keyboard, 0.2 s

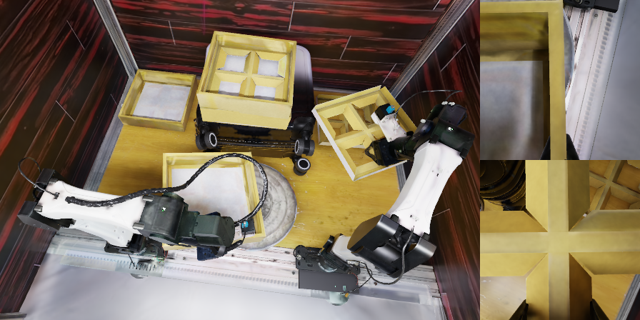R 393 649 374, -15 87 47, 94 -1 33, 46. L -28 711 134, 45 89 4, 13 -2 -99, 8. Camera 914, 1 89 46, 100 -1 0

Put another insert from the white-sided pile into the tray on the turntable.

R> a5 r2 s7 q1 x6 L> d13 f18 w2 e3 x8
